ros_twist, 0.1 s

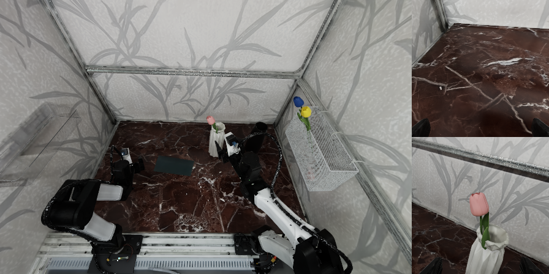R 362 -148 295, 92 40 0, 39 -90 20, 71. L 384 336 77, 90 25 -37, 25 -97 -5, 93. Camera -86 -54 865, 63 -2 -78, 0 -100 3

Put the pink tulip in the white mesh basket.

right_twist: {linear: {x: 0.109, y: 0.054, z: -0.012}, angular: {x: -0.01, y: 0.03, z: 0.00}}
right_gripper: {position: 0.070}
left_twist: {linear: {x: 0.000, y: 0.000, z: 0.000}, angular: {x: 0.00, y: 0.00, z: 0.00}}
left_gripper: {position: 0.093}
